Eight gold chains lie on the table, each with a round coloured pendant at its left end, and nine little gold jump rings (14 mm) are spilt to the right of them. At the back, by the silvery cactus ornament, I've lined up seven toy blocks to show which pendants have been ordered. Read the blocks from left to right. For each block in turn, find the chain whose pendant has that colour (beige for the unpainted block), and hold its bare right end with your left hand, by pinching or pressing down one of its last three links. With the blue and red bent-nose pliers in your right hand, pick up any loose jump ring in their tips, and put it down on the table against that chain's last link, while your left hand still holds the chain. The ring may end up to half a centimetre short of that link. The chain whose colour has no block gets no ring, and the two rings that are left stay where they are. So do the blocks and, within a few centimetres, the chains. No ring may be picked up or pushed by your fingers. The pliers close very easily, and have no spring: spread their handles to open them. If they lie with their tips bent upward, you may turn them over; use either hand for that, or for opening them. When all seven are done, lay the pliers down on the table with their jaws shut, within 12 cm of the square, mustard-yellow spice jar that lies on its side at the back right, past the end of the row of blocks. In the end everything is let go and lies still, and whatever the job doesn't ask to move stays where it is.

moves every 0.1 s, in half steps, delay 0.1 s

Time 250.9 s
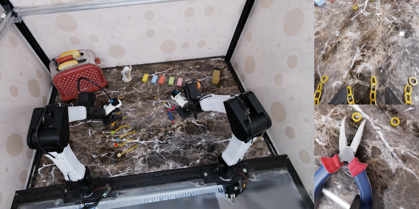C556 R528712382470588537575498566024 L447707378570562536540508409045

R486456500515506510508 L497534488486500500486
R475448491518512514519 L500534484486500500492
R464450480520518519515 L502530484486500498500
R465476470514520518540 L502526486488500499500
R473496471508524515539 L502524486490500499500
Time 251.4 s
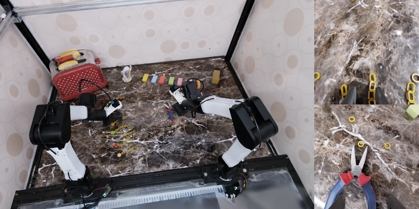C556 R522702383464580548578498563062 L447712377570563533539504408027

R492520481501520506523 L501518488492500499500
R504534486496516500500 L501512490492500499500
R514542488493512495500 L501510490494500499500
R516554484487506490500 L501508490494500499500
R517560478485504488500 L499508490
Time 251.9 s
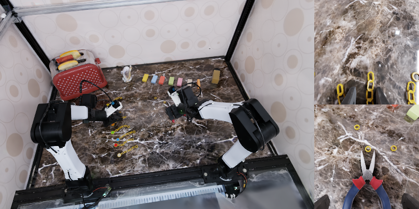C556 R518703382464577553583501555092 L447713376570564532539502408026

R517554476487502488500 L501508490
R517548478489500489500 L501508490
R515546478489500489500 L501508492
R515542478489500489500 L501506494
R517542478489500489500 L501504494496500502491
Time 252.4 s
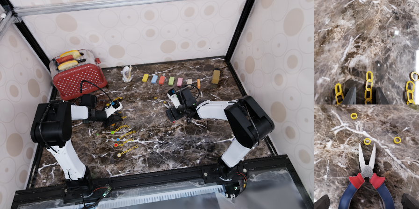C556 R519708381466580550584501554092 L447714376570564531539501408026

R517540478489498489500 L498504496498500502491
R517538478489498491500 L498504496498500502495
R515534478491498491500 L498504498
R515528480493498491500 L498504498
R515528480493498491500 L498504498
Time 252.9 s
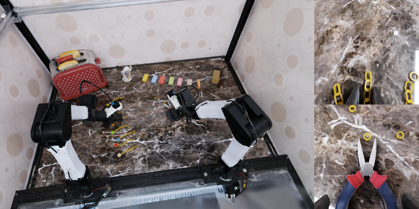C556 R519710381468582548584501554092 L447714376571564530539500408018

R515528480493498491500 L498504498
R515528480493498491500 L498504500
R515526480493500493500
R512520485495500493500
R507510491
R502504496
R500502496
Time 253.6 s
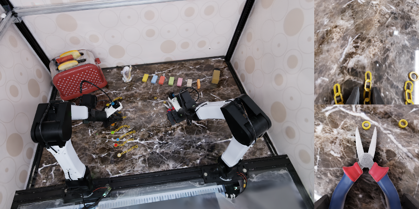C556 R521713379470584546584501554092 L447714375571564530539501408018

hold
hold
hold
hold
hold
R498490502502500502489 L498502500500498502494
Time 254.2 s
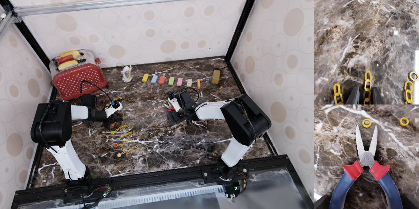C556 R521714378470584545584500554092 L447714375571564530539500408018

R498482504505500505489 L498502500500498502494
R497480506505500505493
R495478505505500505491
R495474507507500505492 L500502496
R495472509507500505488 L500502496498500500494
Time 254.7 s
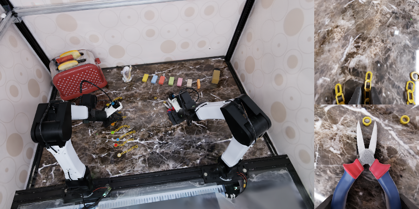C556 R521714378471584545584500554075 L447714376570564531539501408013

R493470509507500505492 L500502496498500500494
R493470509507500505469
R493470509507500505473 L500500496
R493470509507500507460 L500500496
R493470509509500507460 L500500496
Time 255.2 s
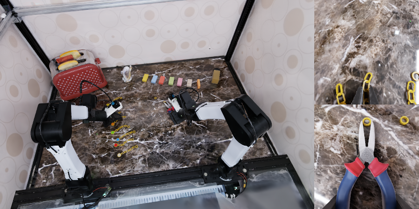C556 R521714378471584545584500554065 L447714376570564531539502408008

R493464511509500507460 L500500496
R490458513511500509490 L500500496
R490454517513500510490 L500500496
R488456519515500510490
R488462517513500510490
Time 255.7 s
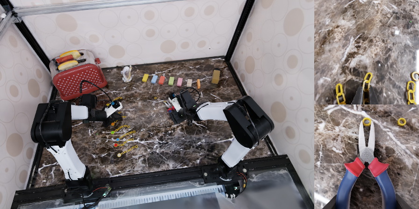C556 R521712377470584546584500554065 L447714376570564531539502408008

R490466517511500509490
R490470515511500507490
R490472515509500507490
R490472515509500507490
R490472517511500507490
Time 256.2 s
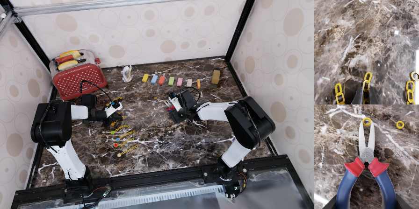C556 R521711378470583547584500554065 L447714376570564531539501408008

R490472515509500507490
R490478515507500507490
R490486513505500505490
R493490511505500505490
R495492509
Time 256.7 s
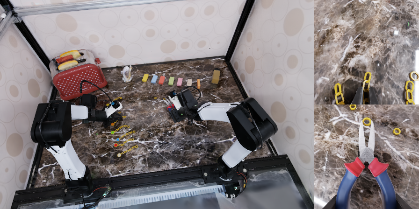C556 R521708379468581549584500554065 L447714376571564530539501408008

R495494507
R498496504
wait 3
R476492497500490500490
R450486494502482500490 L500498500
R423480489502472500490
